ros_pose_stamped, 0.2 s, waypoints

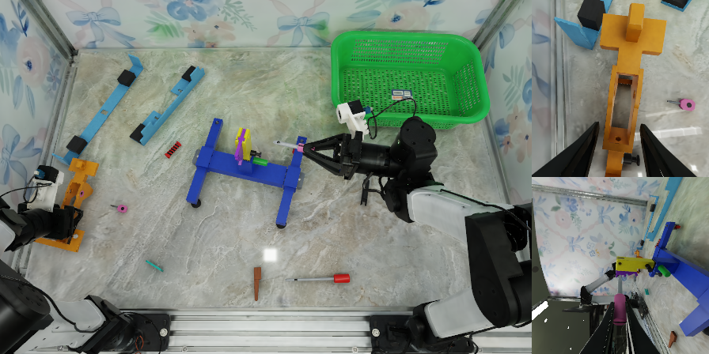R 323 -78 210, 18 98 -3, 10 -5 -99, 14. L 253 465 38, 51 -8 -86, -15 -99 0, 55. Camera -2 0 844, 39 1 -92, 0 -100 -1
right_pose: {position: {x: 0.3233, y: -0.0777, z: 0.2104}, orientation: {x: -0.716, y: 0.028, z: -0.099, w: 0.690}}
right_gripper: {position: 0.0145}
left_pose: {position: {x: 0.2533, y: 0.4647, z: 0.0384}, orientation: {x: 0.961, y: -0.070, z: 0.265, w: 0.020}}
left_gripper: {position: 0.0550}

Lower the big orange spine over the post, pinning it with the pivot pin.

right_pose: {position: {x: 0.3233, y: -0.0777, z: 0.2104}, orientation: {x: -0.716, y: 0.027, z: -0.098, w: 0.690}}
right_gripper: {position: 0.0000}
left_pose: {position: {x: 0.2533, y: 0.4647, z: 0.0384}, orientation: {x: 0.961, y: -0.071, z: 0.266, w: 0.020}}
left_gripper: {position: 0.0146}
